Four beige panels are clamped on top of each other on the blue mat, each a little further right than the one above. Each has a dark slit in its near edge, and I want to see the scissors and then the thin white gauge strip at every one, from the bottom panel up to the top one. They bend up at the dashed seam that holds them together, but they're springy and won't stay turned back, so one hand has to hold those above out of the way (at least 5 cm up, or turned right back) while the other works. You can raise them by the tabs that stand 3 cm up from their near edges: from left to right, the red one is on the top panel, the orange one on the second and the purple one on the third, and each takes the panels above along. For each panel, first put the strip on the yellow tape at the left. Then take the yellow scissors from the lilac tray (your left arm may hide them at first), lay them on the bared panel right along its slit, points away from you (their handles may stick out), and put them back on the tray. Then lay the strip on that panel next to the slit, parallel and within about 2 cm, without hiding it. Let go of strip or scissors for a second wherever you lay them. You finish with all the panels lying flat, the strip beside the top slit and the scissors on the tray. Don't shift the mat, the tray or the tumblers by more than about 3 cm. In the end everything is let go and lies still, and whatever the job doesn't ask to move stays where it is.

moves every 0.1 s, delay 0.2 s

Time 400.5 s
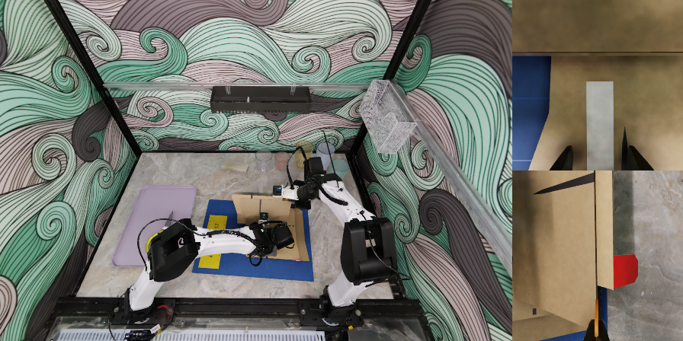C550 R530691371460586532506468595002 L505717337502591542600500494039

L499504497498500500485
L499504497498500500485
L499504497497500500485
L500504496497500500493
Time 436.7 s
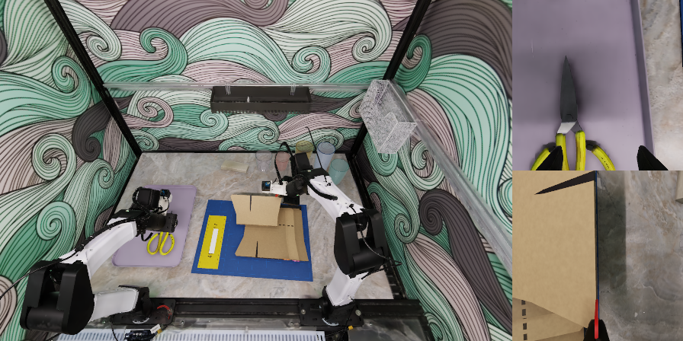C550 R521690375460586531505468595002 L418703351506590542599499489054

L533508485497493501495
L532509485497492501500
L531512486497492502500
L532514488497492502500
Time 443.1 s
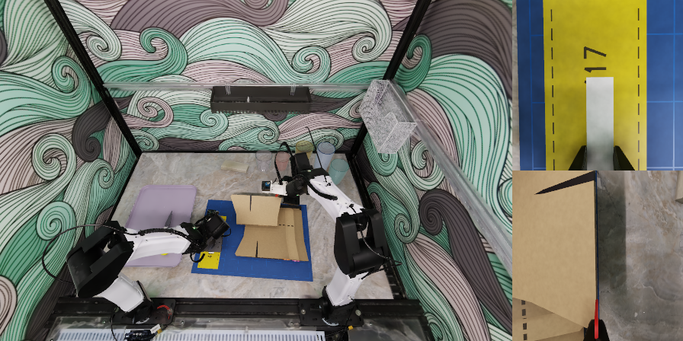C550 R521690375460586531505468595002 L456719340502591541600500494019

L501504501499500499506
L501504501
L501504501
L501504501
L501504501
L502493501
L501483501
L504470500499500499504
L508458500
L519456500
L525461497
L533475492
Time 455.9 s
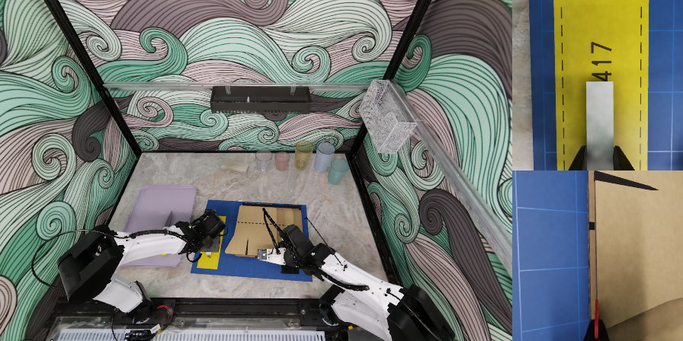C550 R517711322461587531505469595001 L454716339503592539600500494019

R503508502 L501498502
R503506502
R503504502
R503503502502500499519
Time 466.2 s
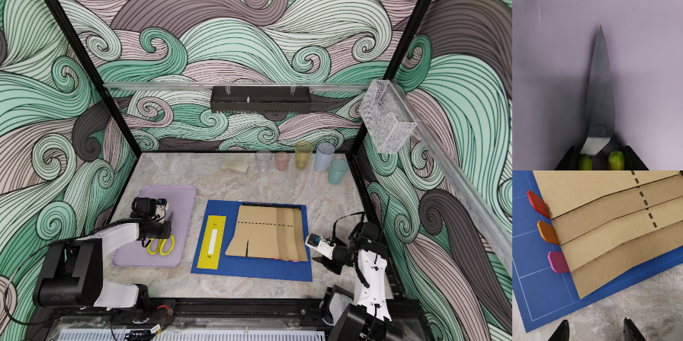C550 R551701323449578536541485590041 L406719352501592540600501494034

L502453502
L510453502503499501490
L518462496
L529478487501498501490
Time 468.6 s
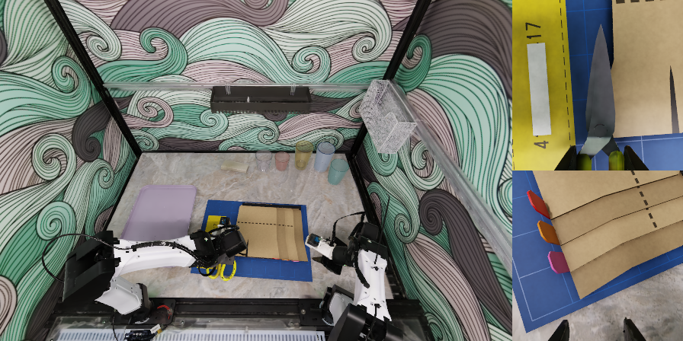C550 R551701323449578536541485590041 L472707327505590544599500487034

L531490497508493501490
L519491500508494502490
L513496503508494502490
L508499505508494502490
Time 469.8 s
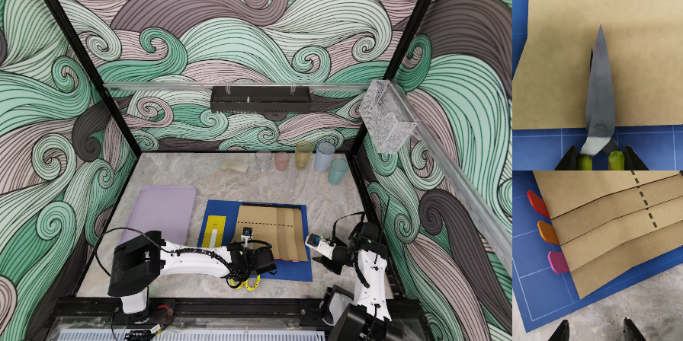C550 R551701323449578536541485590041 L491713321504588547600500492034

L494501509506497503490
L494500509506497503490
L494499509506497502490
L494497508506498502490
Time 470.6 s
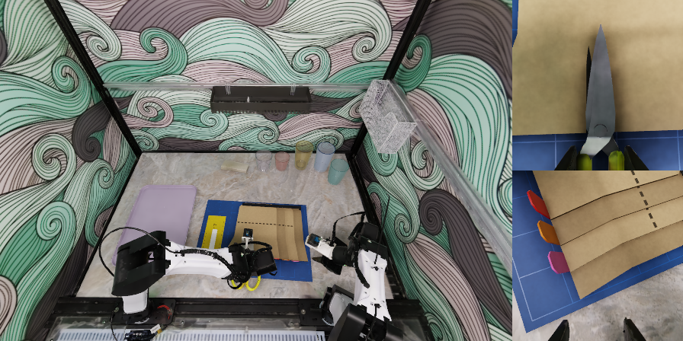C550 R551701323449578536541485590041 L491715322504588548600500492034

L496495506504498502490
L497496504503498501490
L499497502
L501498501
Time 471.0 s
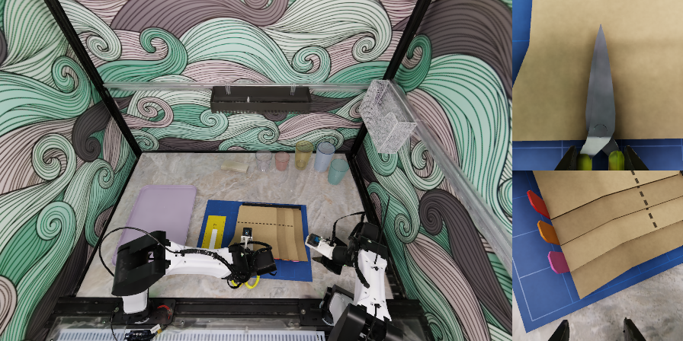C550 R551701323449578536541485590041 L489714324502586552600502493034

L502498500
L502499500
L502499500
hold
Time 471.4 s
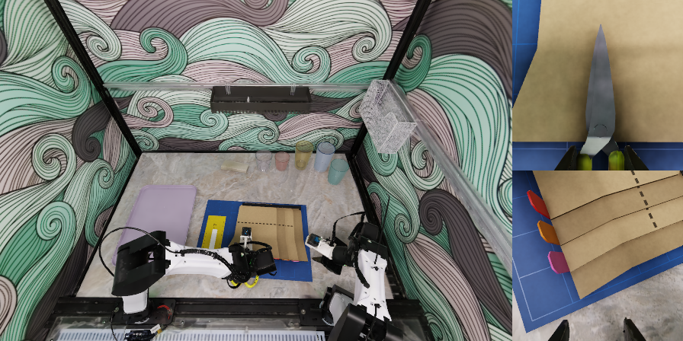C550 R551701323449578536541485590041 L489714324501585553600502494034

hold
L501503499
L501506499
L501506500499500500522
L501506500499500500522
L500505499499500500516
L500505498
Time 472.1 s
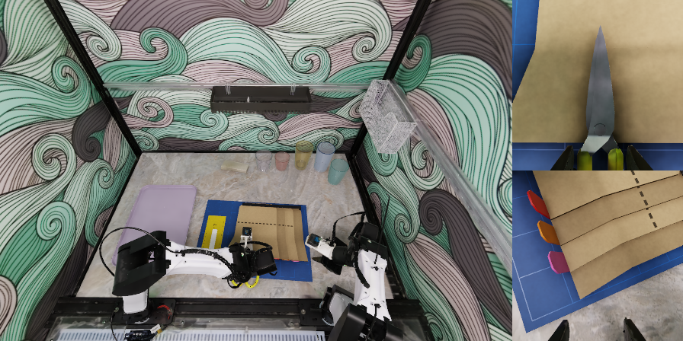C550 R551701323449578536541485590041 L489714324501585553600502494054

L500505499
L500505499
L499496499
L498487499
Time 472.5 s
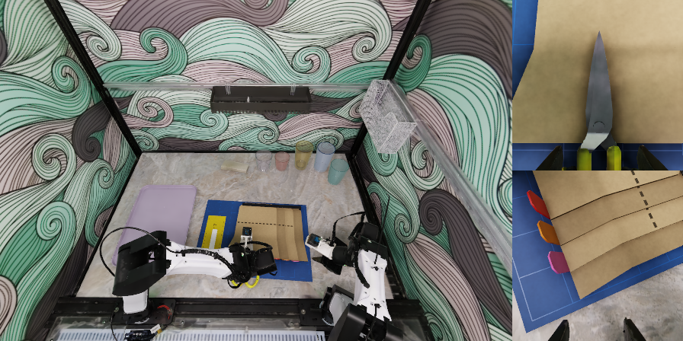C550 R551701323449578536541485590041 L490714324502585553600502494054

L498480499
L498475499
L497478498
L497483498
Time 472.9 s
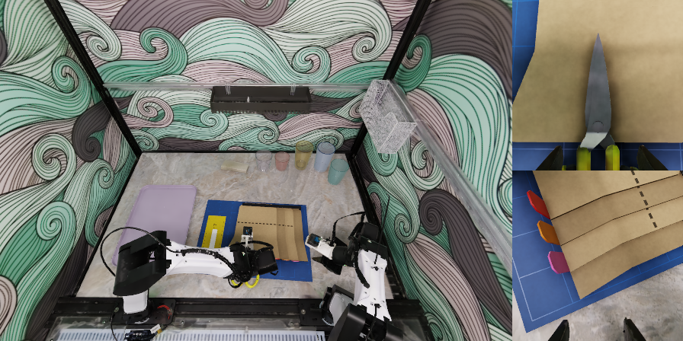C550 R551701323449578536541485590041 L490713324501585553600503494054

L496495498
L497503498
L498506499
L497510498
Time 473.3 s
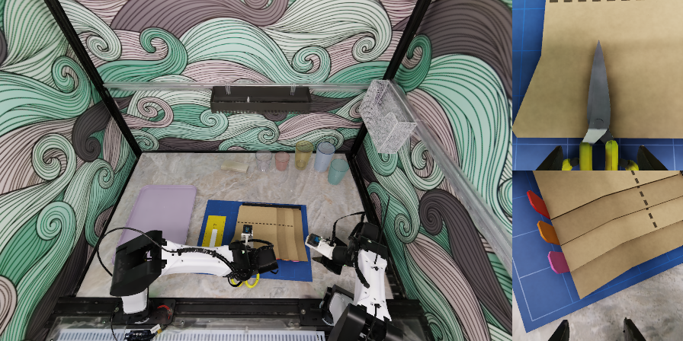C550 R551701323449578536541485590041 L490710324501585553600503494054

L496511498
L496513498
L496514498
L496512498
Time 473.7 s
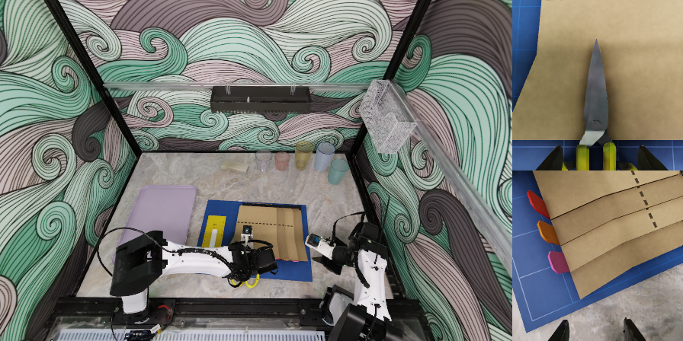C550 R551701323449578536541485590041 L490712324502585553600501494054

L496512498
L495512498
L495511498
L494509498
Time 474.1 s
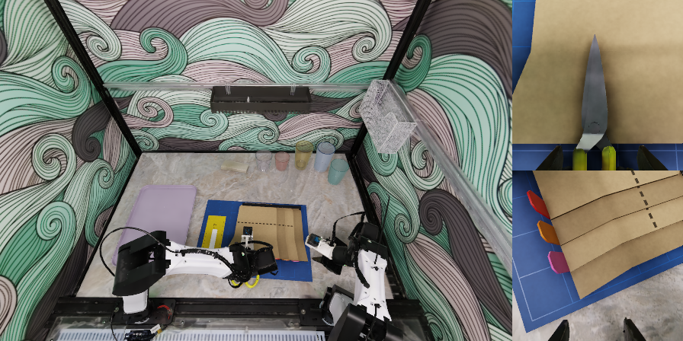C550 R551701323449578536541485590041 L491714324503585553600500494054

L495507498
L495506498
L494506498
L494506497
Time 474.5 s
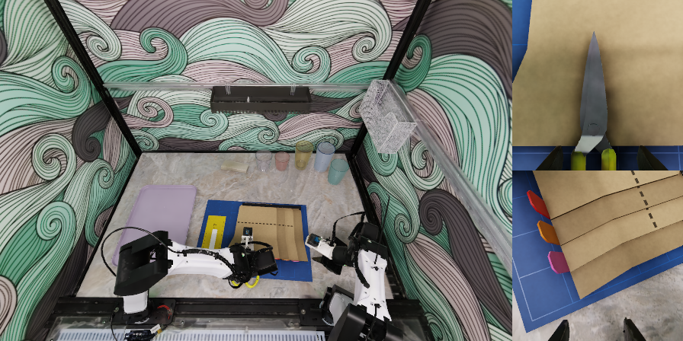C550 R551701323449578536541485590041 L491715324503585553600500494054

L495505498
L497503498
L499502499
L499502499
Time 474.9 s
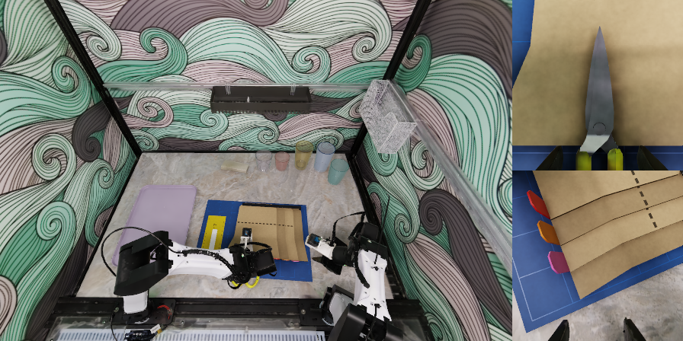C550 R551701323449578536541485590041 L489716324502585553600501494054

hold
hold
hold
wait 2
L500500500500500500466
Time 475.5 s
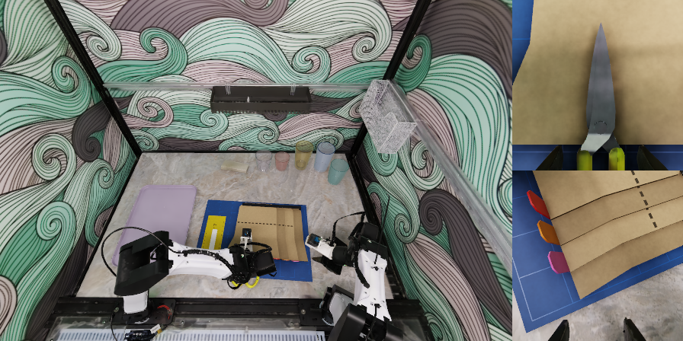C550 R551701323449578536541485590041 L489716324502585552600502494054

L500500500500500500466
L500500500500500500481
L500500500500500500487
L500500500500500500487
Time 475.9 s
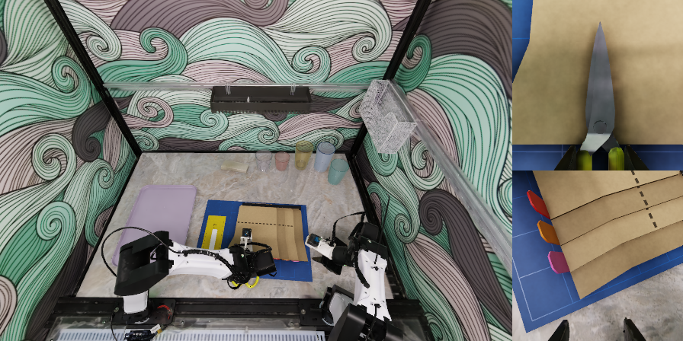C550 R551701323449578536541485590041 L489716324502585552600502494034

L500500500500500500487
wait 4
L500489499
L499478498
L494468498
L491458500
L482458506501500496490
L473463512501500496490
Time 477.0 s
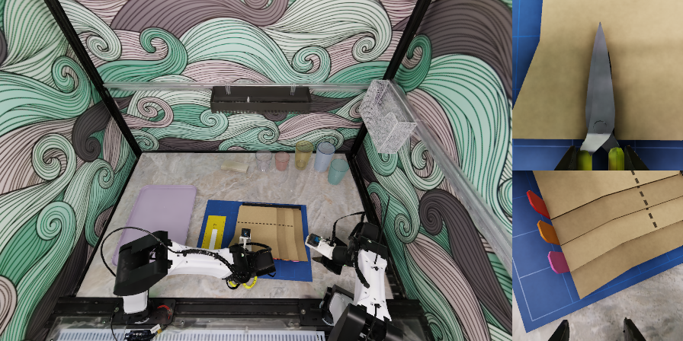C550 R551701323449578536541485590041 L487715323498586551600505494034

L463475515500500497490
L458485515
L460489514499502499490
L465487515499503497490
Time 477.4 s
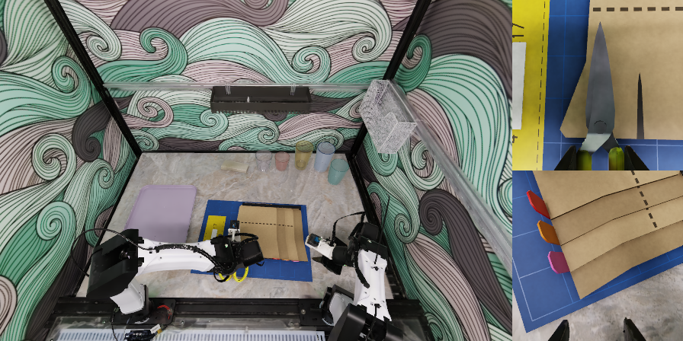C550 R551701323449578536541485590041 L477707326499586550600503496034

L469486516500503496490
L470486516501503496490
L469487516501504496490
L468488516501504496490
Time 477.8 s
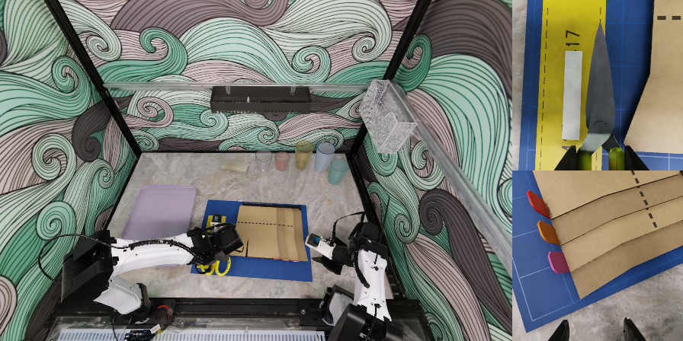C550 R551701323449578536541485590041 L462706331497588547600505498034

L468488517501504496490
L470488517501505496490
L470488518501505496490
L470489518501506496490
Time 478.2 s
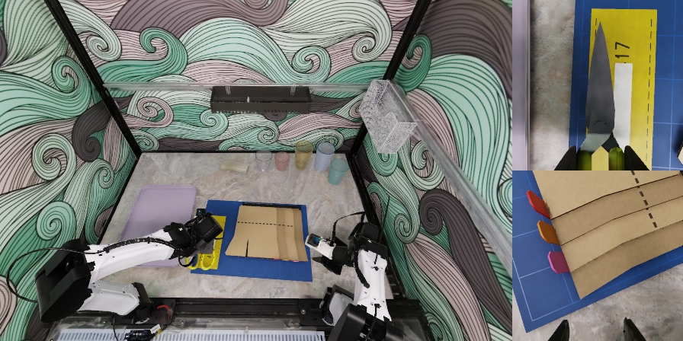C550 R551701323449578536541485590041 L446705336496590544600505499034

L470488518502506496490
L471488519502507497490
L471488519503507497490
L471488520503507497490
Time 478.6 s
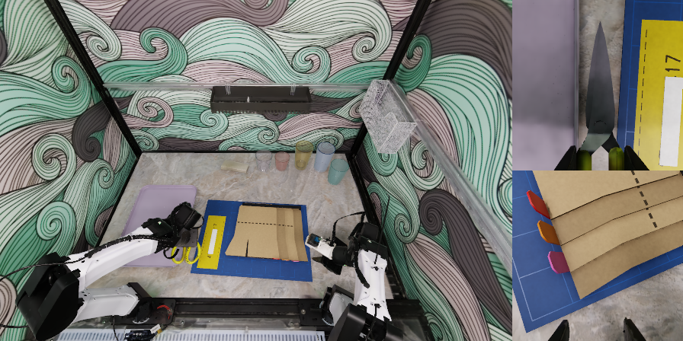C550 R551701323449578536541485590041 L433705340496591541600504501034

L470488520503508497490
L470488522504508497490
L471487523505508497490
L471486525505508497490
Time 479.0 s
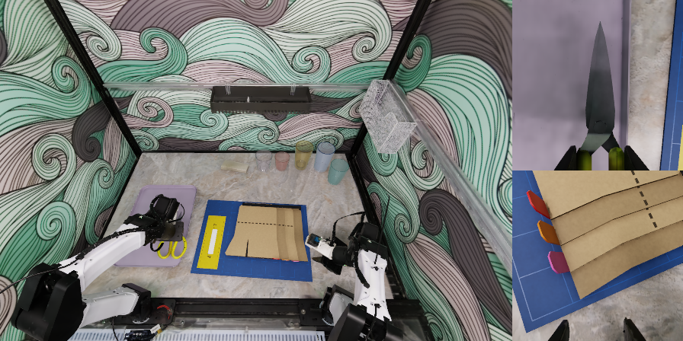C550 R551701323449578536541485590041 L418705344497593537600503501034

L475493527506508498490
L479498528507508498490
L491496526508508498490
L498500523509506498490
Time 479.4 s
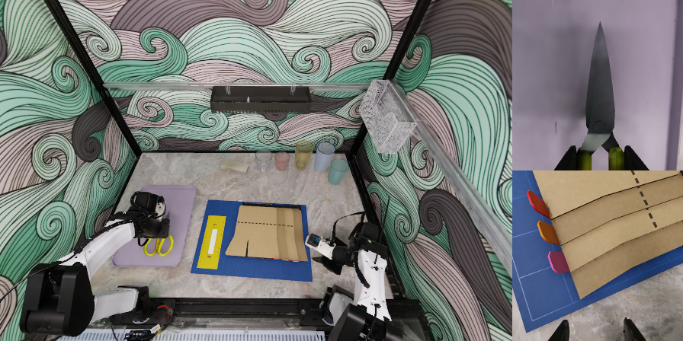C550 R551701323449578536541485590041 L407707346498594533600502501034

L503503520509505499490
L502507517509504499490
L501503515508502499490
L501500516508502499490
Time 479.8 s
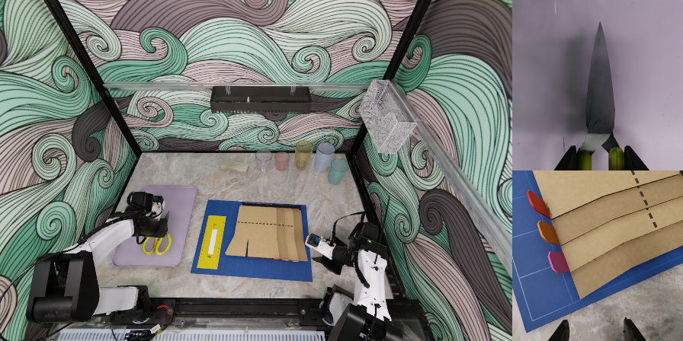C550 R551701323449578536541485590041 L405711348500594534600501496034

L502498518509501499490
L502499516508501499490
L502499514507501499490
L503497514507501499490
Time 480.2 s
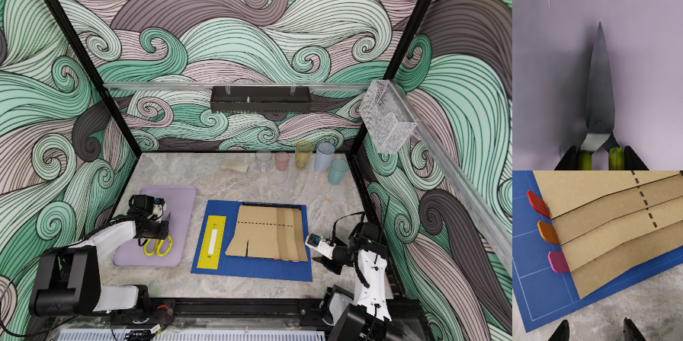C550 R551701323449578536541485590041 L405715348500594534600501495034

L502498515508501499490
L502497514507501499490
L502497513507501499490
L502496514507501499490
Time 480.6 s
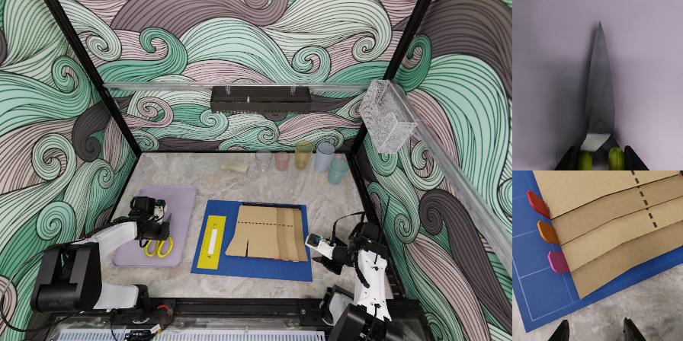C550 R551701323449578536541485590041 L405718348500594534600501495034

L502494514507501499490
L502494513507501498490
L503494511506501498490
L503494511506501499490
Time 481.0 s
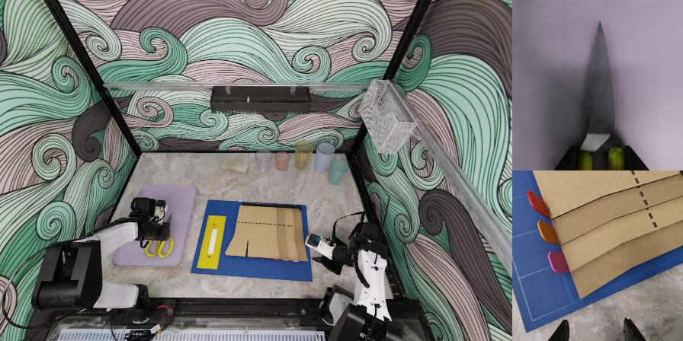C550 R551701323449578536541485590041 L405718349500593536600502495034

L503494510505501499490
L503494510505501499490
L502494509505501499490
L502494507504501499490
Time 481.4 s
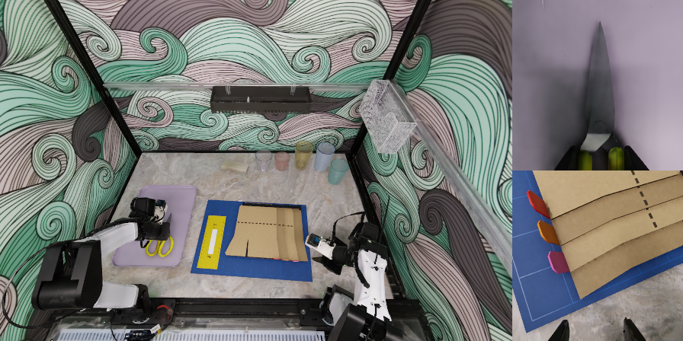C550 R551701323449578536541485590041 L405718350501593537600501495034

L502495505
L501496503
L500497502
L500497502
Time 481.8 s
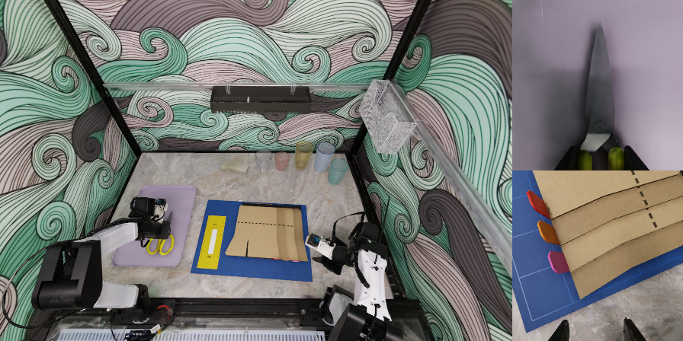C550 R551701323449578536541485590041 L405718351502592539600500495034

L500497502
L500497501
L499497501
L500498501
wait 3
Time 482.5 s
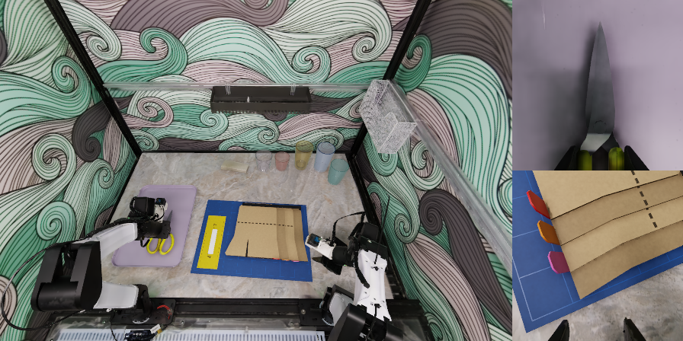C550 R551701323449578536541485590041 L405717352502591540600500494034

L499500500500499500522
L499500500500499500522
L500500500500499500516
hold
hold
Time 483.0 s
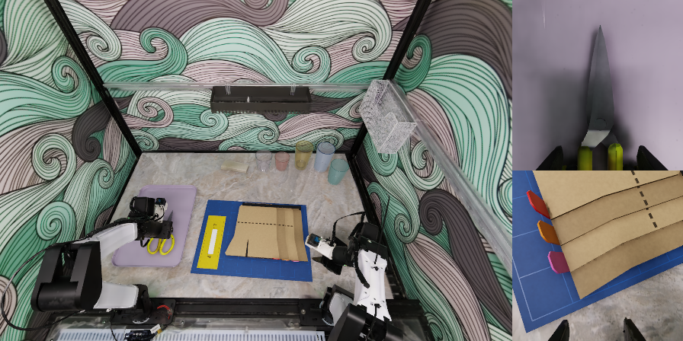C550 R551701323449578536541485590041 L405717352502591540600500494055

hold
L499490500
L499480500
L502469499
L505463497
L516473490496500500500
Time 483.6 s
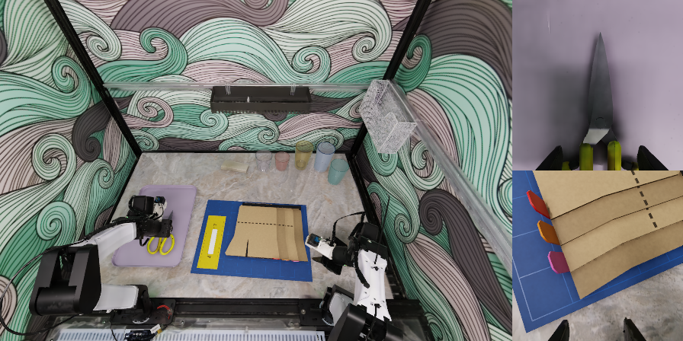C550 R551701323449578536541485590041 L405713353502591542600501495055

L526485484494500500500
L534499479493499500500
L535505479493497500500
L535505482495495501494
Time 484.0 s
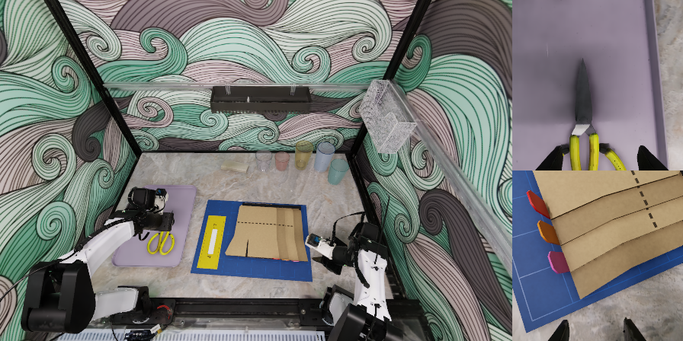C550 R551701323449578536541485590041 L414703352505590544600499491055

L533506483496494501494
L532507484497493501495
L531509485497493501500
L531512486497493502500
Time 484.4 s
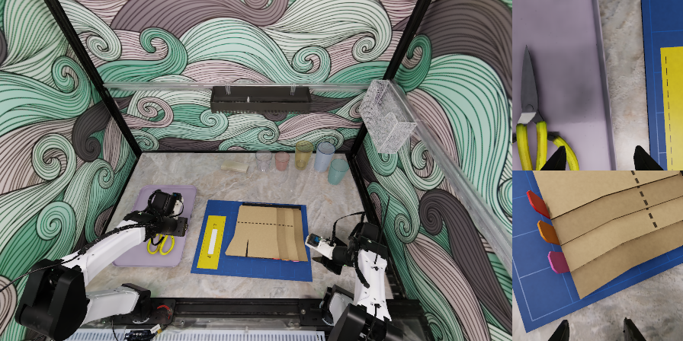C550 R551701323449578536541485590041 L428703348506590542599498489049

L531514487497493502500
L531514490499493502495
L530511494500493501495
L520508499501493501500
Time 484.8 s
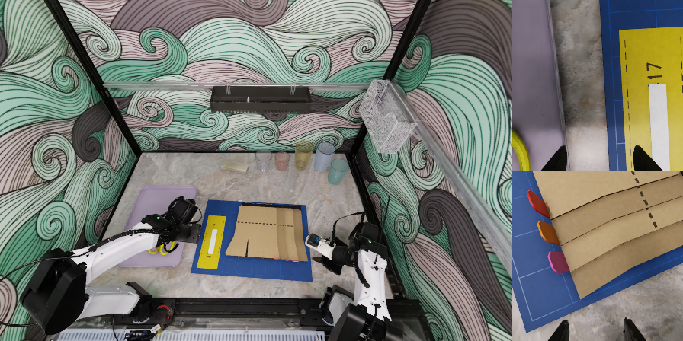C550 R551701323449578536541485590041 L439706343506592539599498489047

L516507500501493501500
L513507500502494502500
L514508499501496502500
L512508499501497502500
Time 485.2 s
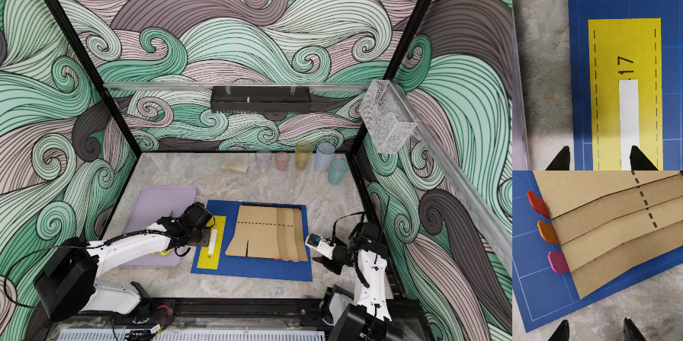C550 R551701323449578536541485590041 L448709341506592540600497492044

L507506501501497502500
L506505501501497503500
L505505500501497503500
L505506500500498503500
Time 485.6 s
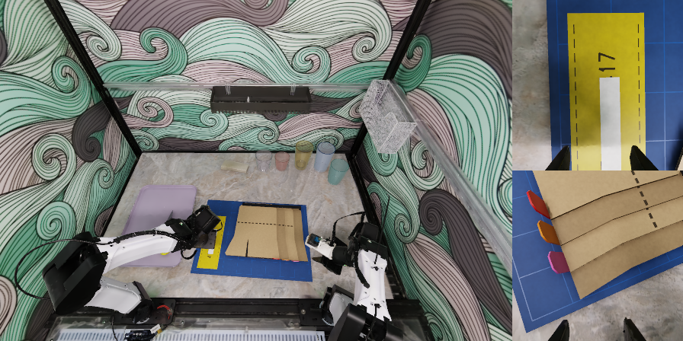C550 R551701323449578536541485590041 L452711340506591540600497493044

L504506499500498503500
L504506500500498503500
L502505500500498504500
L500505501500498504500
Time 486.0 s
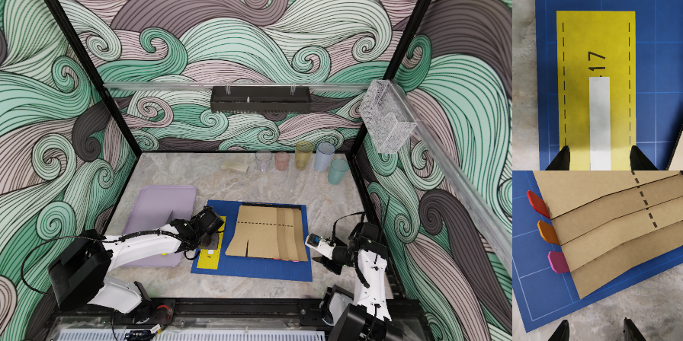C550 R551701323449578536541485590041 L455711339506591540600496493044

L497504501500498504500
L496504500500499504500
L496504500500499504500
L496504500500499504500
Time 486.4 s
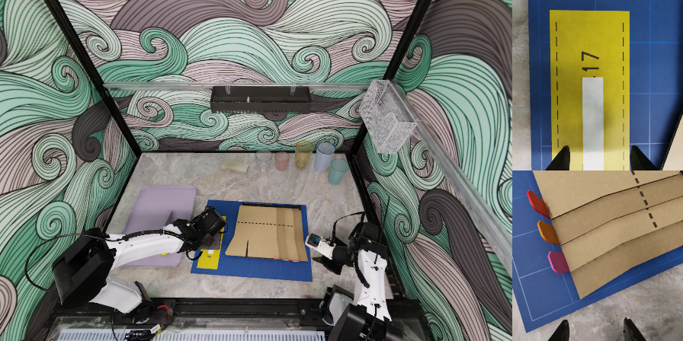C550 R551701323449578536541485590041 L456712339506591540600496494044

L496504500500499503500
L496502500
L497501499
L498501499
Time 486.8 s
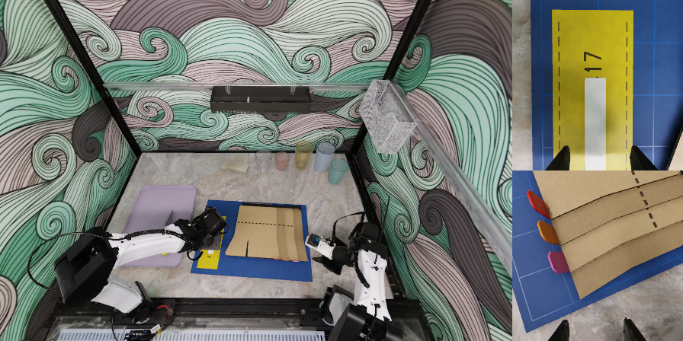C550 R551701323449578536541485590041 L456712340504591541600498495044

L498501498
L499501498
L499501498
hold
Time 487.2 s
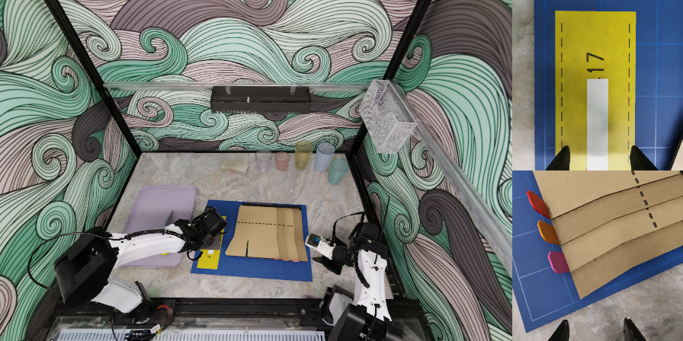C550 R551701323449578536541485590041 L455712340503591541600499495044

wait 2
L500506500
L500511501
L499514501
L499515501500501500500
L499513501
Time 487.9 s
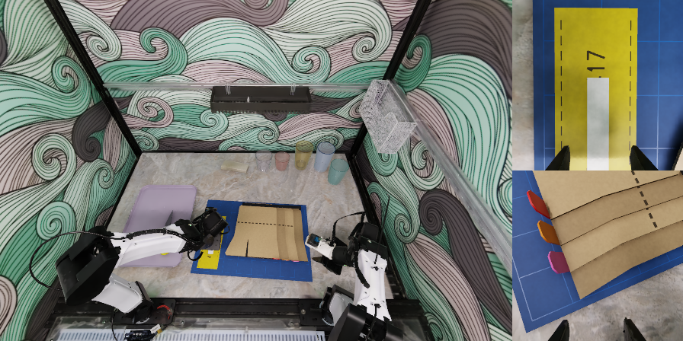C550 R551701323449578536541485590041 L455714340502591540600499495044

L500512502
L500511502
L499511502
L498511502
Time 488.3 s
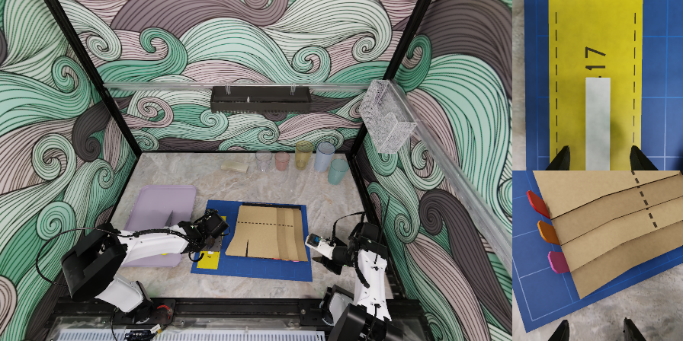C550 R551701323449578536541485590041 L456717340502591540600500495044

L499509501
L499506500
L498504500
L498504500
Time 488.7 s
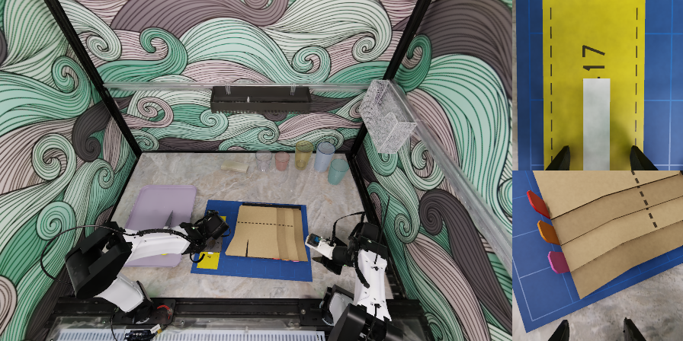C550 R551701323449578536541485590041 L456719340503591541600499495044

L497504500
L497504500
L497503500
L498503500
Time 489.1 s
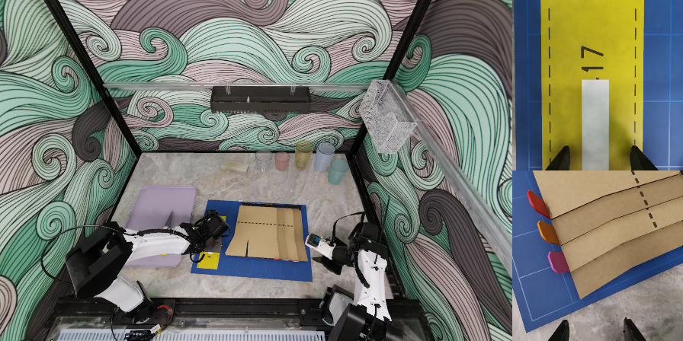C550 R551701323449578536541485590041 L456719340503591541600499495044

L498503500
L498503500500500500481
L498503500500500500481
L499503499499500500483
